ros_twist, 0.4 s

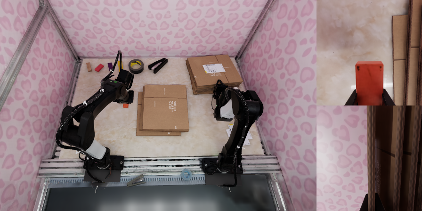R 486 -335 81, 99 -9 -10, -10 1 -99, 6. L 326 215 103, 32 0 -95, -1 -100 -1, 29. Camera -158 34 941, 48 0 -88, 3 -100 1

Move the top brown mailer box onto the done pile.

right_twist: {linear: {x: -0.011, y: 0.001, z: -0.037}, angular: {x: 0.02, y: 0.34, z: 0.00}}
right_gripper: {position: 0.028}
left_twist: {linear: {x: 0.000, y: 0.000, z: 0.000}, angular: {x: 0.00, y: 0.00, z: 0.00}}
left_gripper: {position: 0.012}
